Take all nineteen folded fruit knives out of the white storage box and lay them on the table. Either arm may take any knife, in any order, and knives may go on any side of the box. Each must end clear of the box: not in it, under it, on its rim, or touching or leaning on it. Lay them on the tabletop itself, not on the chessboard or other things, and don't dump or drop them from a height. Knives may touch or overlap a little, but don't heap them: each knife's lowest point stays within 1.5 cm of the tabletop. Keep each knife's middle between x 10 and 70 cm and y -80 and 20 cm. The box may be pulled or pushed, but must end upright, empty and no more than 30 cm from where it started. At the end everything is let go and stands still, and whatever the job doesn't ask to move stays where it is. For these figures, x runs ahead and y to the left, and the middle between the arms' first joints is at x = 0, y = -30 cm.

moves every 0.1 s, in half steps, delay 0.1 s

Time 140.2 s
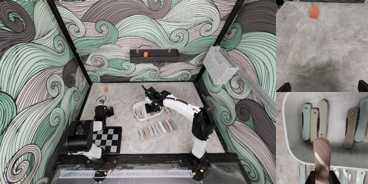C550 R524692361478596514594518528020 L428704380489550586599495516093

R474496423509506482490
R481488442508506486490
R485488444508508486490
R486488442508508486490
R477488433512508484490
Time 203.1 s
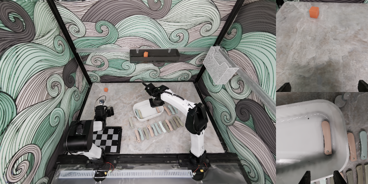C550 R542690377516595528597480512032 L428704380489550586599495516093

hold
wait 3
R508520507
R514540515496496500500
R524566526494494499500
R525580536493492500500
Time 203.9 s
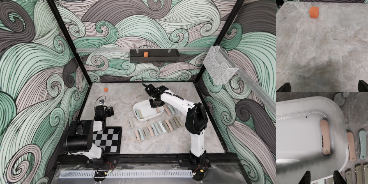C550 R543693376518595527597478513032 L428704380489550586599495516093

R522572534495494501500
R514572532497494505500
R506570529499494506500
R502570524500494507500
R501570522500496507500
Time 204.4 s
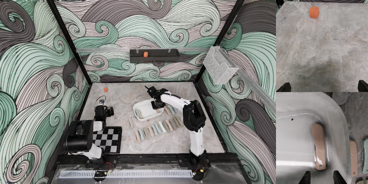C550 R548704381520595524596476516032 L428704380489550586599495516093

R498558515500498507500
R495544513502498508500
R496528514502498508500
R500520512500498507500
R501514510499500506500
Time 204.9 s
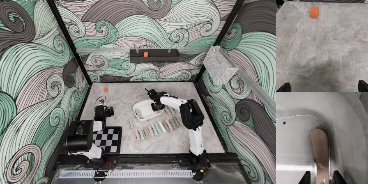C550 R549714383519595525596477517032 L428704380489550586599495516093

R501514505497500505500
R501514503497500505500
R499512502497500505500
R499512502497500505500
R499510502
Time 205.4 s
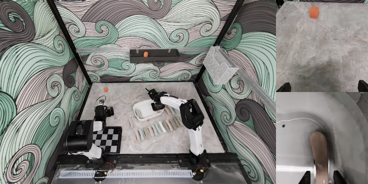C550 R549714383518595525596477517032 L428704380489550586599495516093

R500520500
R500526496
R503532495
R504536493
R503528495500500500496
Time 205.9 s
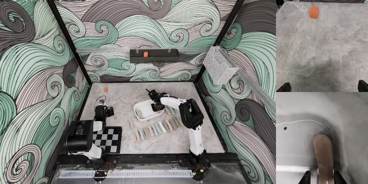C550 R549717383516596525596479517032 L428704380489550586599495516093

R503528495
R505528496498500499491
R507528492498500496494
R508528491496500495491
R511528490494500494494
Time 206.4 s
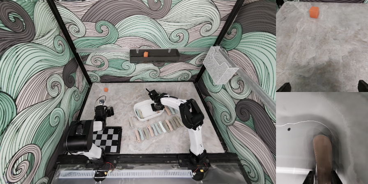C550 R548718384514595527597481517024 L428704380489550586599495516093

R512528488494500494478
R512526488494500494479
R512526488494500494480
R512526488494500494490
R509502489494500494490
R506478490494502494490
R496438488494502494490
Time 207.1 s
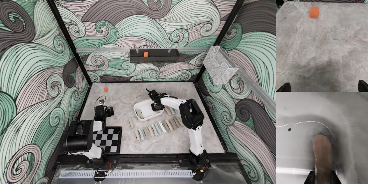C550 R548718384514595527597481517022 L428704380489550586599495516093

R481396489496502495490
R483372471
R495368443
R516384416
R528388414
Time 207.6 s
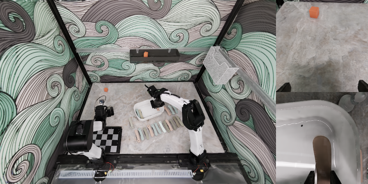C550 R546703382515596524596481518022 L428704380489550586599495516093

R526418441
R521452461
R512478477
R508486484
R504482489
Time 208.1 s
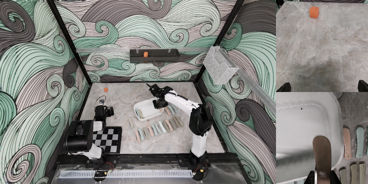C550 R549693374515596524597481517022 L428704380489550586599495516093

R503482490
R503482490
R503482495
R504484498
R502490501
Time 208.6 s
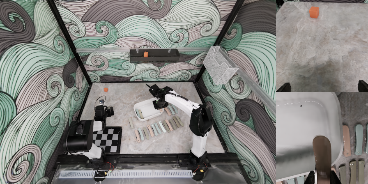C550 R549692373516596524596480517022 L428704380489550586599495516093

hold
hold
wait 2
R526502511498496503490
R556502520499494506490
R556502520498492508490
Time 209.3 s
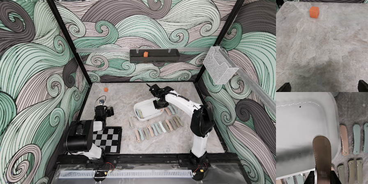C550 R551691372517596524596479517022 L428704380489550586599495516093

R567494529500492512490
R561492534502488515490
R567494536501486517490
R548496529501486514490
R547496531500484516490
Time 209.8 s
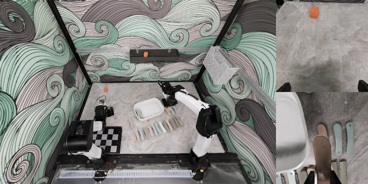C550 R567691377514597522597482517022 L428704380489550586599495516093

R549498532500482516490
R560498532500482519490
R548498529502486515490
R546508528502486515490
R545518530501484517490
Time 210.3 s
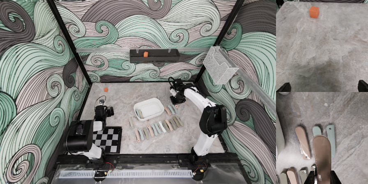C550 R581692381508597521597487520022 L428704380489550586599495516093

R555526533500482519490
R545526530500486516490
R536550526500486512490
R526570527498486511490
R524582526500488512490
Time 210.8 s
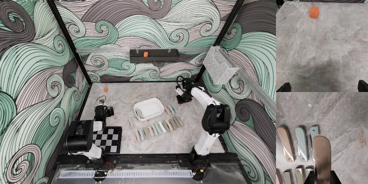C550 R592695385503598521597492524022 L428704380489550586599495516093

R524594526500490512490
R521600524502494508490
R504576524504492509490
R497568524507494509490
R494562525507494509490
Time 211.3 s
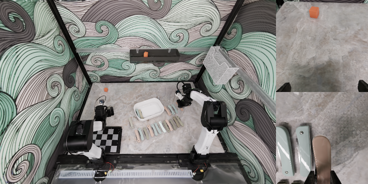C550 R597709385501598518596494526022 L428704380489550586599495516093

R495560520507496509490
R495558516504496509490
R495540513502496508514
R496526514502496508509
R496518514502496508508
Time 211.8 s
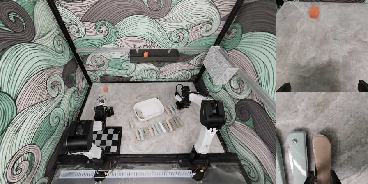C550 R597717387501598520596493527027 L428704380489550586599495516093

R496516511502496508500
R495514509499496509500
R496512507499496509500
R495478504500498507500
R494444506500498507500
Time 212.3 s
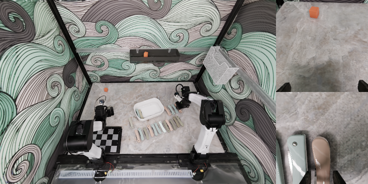C550 R596718387500598521596494528031 L428704380489550586599495516093

R477404503501498505500
R459370499503498507500
R438378486503500507500
R419402475500500507500
R412434464496502507500
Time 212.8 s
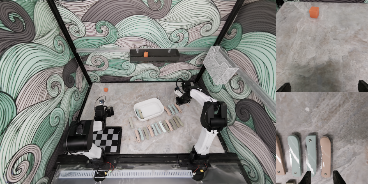C550 R591701389498597524596495529031 L428704380489550586599495516093

R441464469492504505500
R444474473496506507504
R437474481500508507500
R421470480502508508500
R433474483503506507500
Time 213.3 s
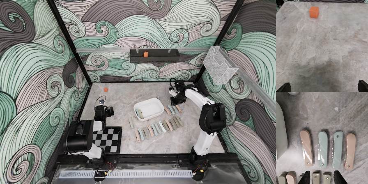C550 R577697383496598519596498529033 L428704380489550586599495516093

R436476482502506508500
R436478482502508508500
R422478479502508508500
R434478481503506507500
R433476483505508508500
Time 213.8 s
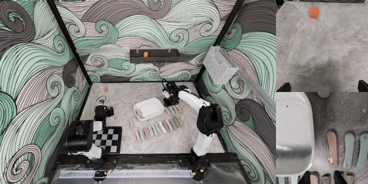C550 R562696379493598518596501529033 L428704380489550586599495516093

R432474485504510509500
R419474484504508509500
R433474490507506509500
R432474492505506510500
R431480494504510509500
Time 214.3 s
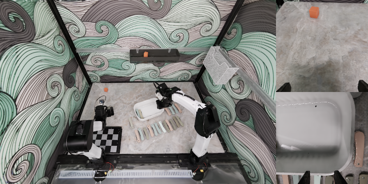C550 R548695374490598518596505529033 L428704380489550586599495516093

R416478492504508509500
R429482494505506508500
R431494491501506505500
R435502491498508503500
R429500494500508504500
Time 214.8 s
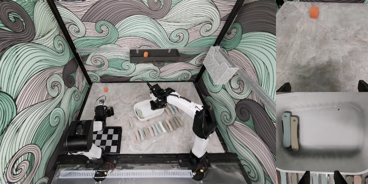C550 R535692370486597520596508527033 L428704380489550586599495516093

R442498495500506504500
R454498495500508504500
R462498498500508504500
R461500500499506502500
R460500497
